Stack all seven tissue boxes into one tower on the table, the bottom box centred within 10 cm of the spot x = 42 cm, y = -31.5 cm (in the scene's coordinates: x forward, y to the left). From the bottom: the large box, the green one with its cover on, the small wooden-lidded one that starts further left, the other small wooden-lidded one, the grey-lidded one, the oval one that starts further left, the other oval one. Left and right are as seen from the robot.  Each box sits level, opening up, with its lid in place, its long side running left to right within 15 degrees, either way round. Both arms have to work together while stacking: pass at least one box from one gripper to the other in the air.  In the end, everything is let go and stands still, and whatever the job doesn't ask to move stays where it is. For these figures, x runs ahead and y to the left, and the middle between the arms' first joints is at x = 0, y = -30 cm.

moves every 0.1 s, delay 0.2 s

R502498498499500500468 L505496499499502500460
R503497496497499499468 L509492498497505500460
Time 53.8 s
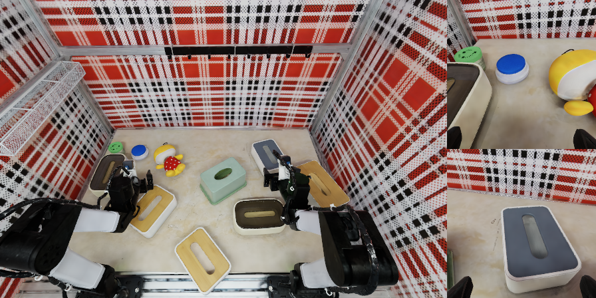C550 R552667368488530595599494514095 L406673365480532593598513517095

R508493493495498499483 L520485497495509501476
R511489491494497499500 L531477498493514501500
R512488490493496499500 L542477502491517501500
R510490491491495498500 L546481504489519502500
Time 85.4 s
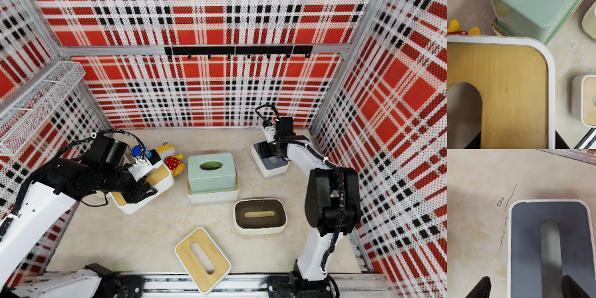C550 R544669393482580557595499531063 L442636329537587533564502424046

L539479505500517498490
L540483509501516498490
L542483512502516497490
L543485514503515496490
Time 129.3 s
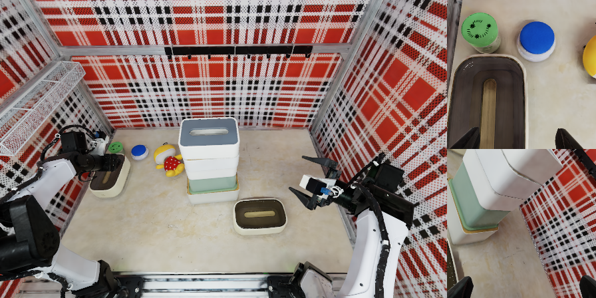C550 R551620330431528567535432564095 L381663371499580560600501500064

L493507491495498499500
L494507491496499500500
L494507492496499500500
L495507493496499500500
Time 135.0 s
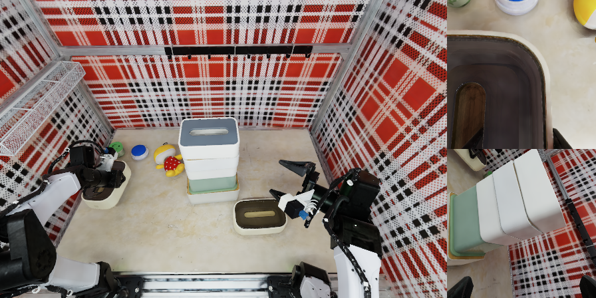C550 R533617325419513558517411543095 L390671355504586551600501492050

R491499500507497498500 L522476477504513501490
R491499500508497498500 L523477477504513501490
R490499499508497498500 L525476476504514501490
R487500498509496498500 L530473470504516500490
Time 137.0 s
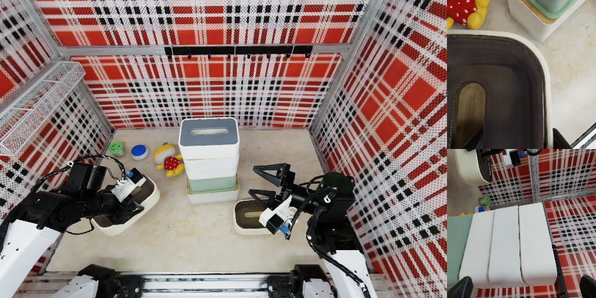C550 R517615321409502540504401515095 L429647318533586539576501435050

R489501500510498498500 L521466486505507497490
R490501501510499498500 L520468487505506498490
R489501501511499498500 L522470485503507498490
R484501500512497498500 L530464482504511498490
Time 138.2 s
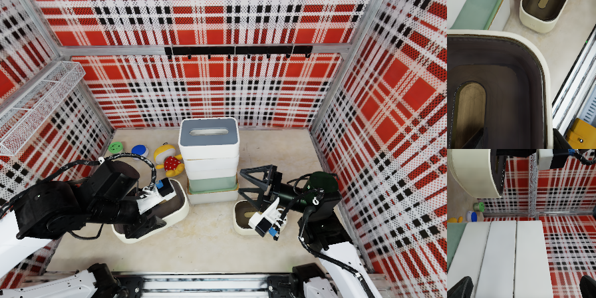C550 R509615320406500533500400501095 L456631302545586523548499412050

L525468494504508495490
L524469498503508495490
L526468499503509495490
L535463500503513494490
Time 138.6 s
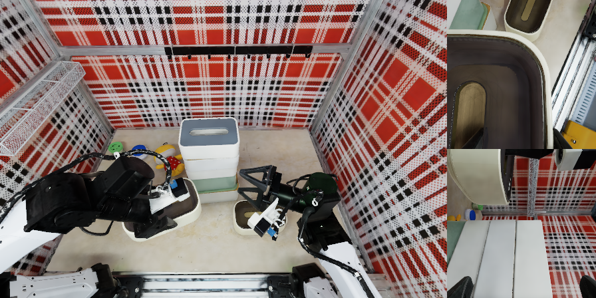C550 R509615320406500534500400499095 L465625300547586519539499408050

L539462503503516494490
L537463506503517494490
L532465507503516495490
R490500498 L518473502503513495490
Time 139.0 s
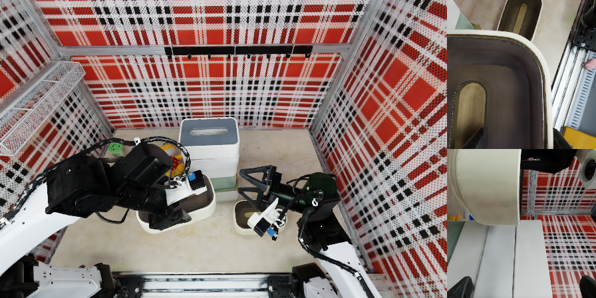C550 R509615320406500534500400499095 L476619303549586514531498405050

R480500496 L505480496503509496490
R482500497 L496484492502506496490
R485499501 L496482493502505495490
R487498504501504500500 L497481495503504494490
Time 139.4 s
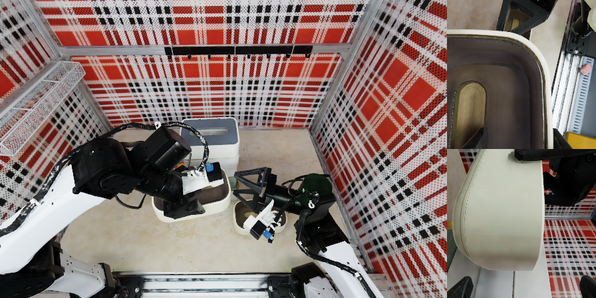C550 R504615317405500531500400499095 L484616306550586510522498402050

R485498503501504500500 L498480495503504494490
R489498503501503500500 L499482496503503494490
R491495503501503501500 L502484498503503493490
R492494502 L503488499503502494490
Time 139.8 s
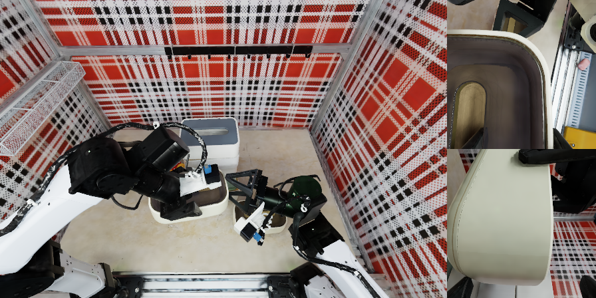C550 R499616317405501532499400500095 L482615304550586508520498402050

R492494502502502501500 L502493501502500497490
R493493502 L501497503
R493493502502502502500 L500500503
R493492502502502502500 L500502503
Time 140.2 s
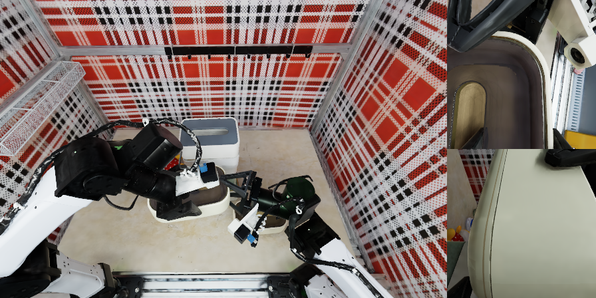C550 R496617316405501532499400500095 L483611303555583509517499401050

R496492503502502502500 L500504502
R499491503 L500504502
R501491503 L500504502
R500492502 L500503502
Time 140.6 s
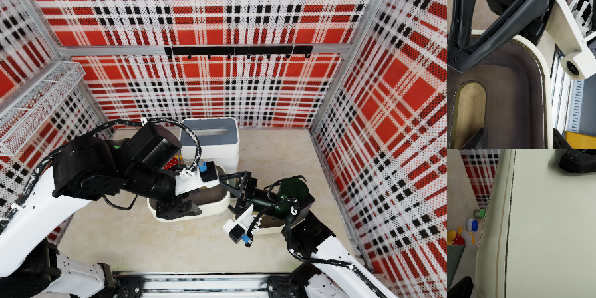C550 R494618317406502533499400501095 L483610303556583509517499401050

R500492501 L500503502
R500492501 L500503502
R500493501 L500503502
R500493500 L500503501
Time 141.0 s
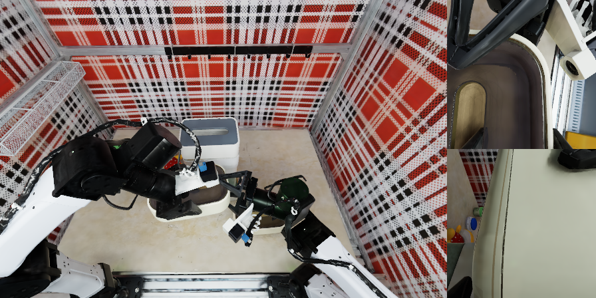C550 R494617317406501534499400500095 L483610303555583509517500401050

R500494500 L500503501
R500494500 L500502500
R500495500
R500497500
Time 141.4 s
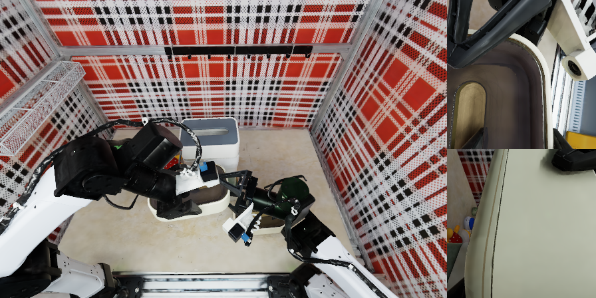C550 R494617317406500534499400500095 L483611304555583510518500402050

hold
hold
hold
R500501500500500500471
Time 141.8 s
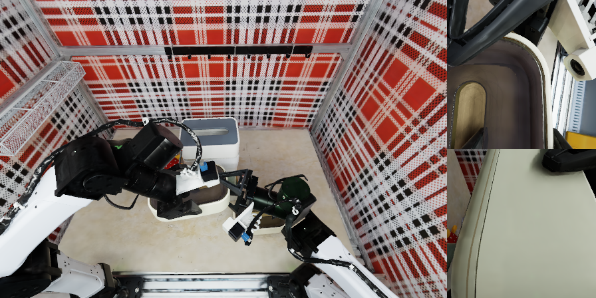C550 R494615317406500534500400499095 L483611304555583510518500402050

R500501500500500500471
R500501500500500499484
hold
hold
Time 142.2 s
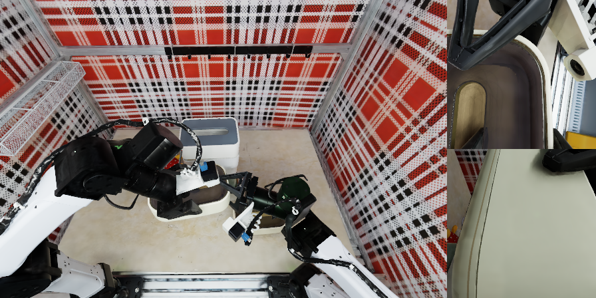C550 R494616317406500534500400499070 L483611304555583510518500402050

hold
R500500500500499500506
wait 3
L500501500500501500514
L500501500500501500514
L500501500500500500513
R500496498 L499502499
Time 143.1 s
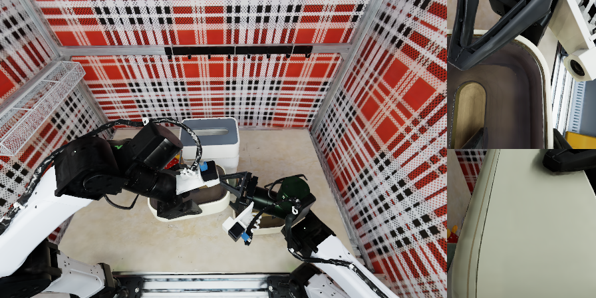C550 R493617318406502534499400501070 L483611304555583510518500402062

R501492498504500502500 L498502498
R501491498504500502500 L498501498
R501491498504500502500 L493493497500500499500
R501492498503500502500 L487486496500501497500
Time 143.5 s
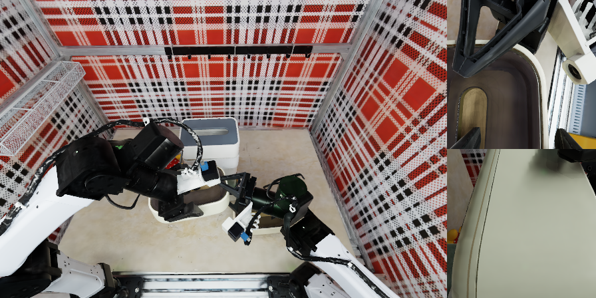C550 R493618318406503534498400503070 L484611304555583510518500402062

R501493499503500502500 L479476495501501495500
R500495500 L473466492501501493500
R500498500 L476466490501502493500
L480472490501502494500
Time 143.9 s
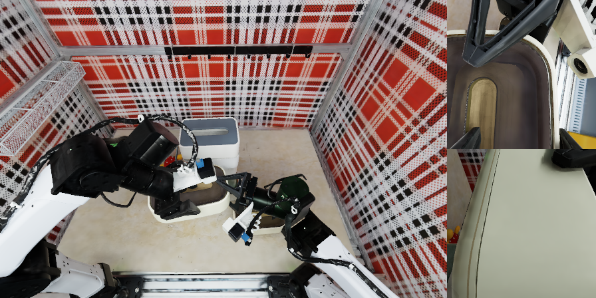C550 R494616317406501534499400500070 L481609305556582511519499402062

L477479488501499495500
L472481486501497496500
L462480484503494494500
L456481483503493493500
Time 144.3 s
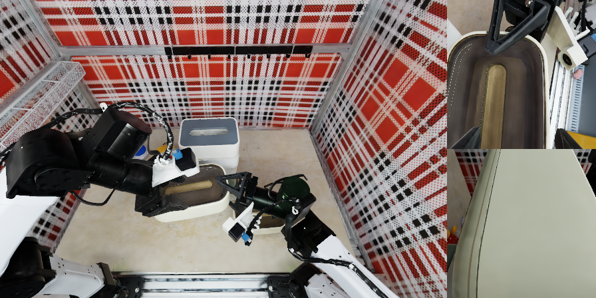C550 R494615317406500534500400499070 L475600304562577514520501402062

L459487484502493494500
L461497486502493495500
L463507488501493496500
L462512490502492495500
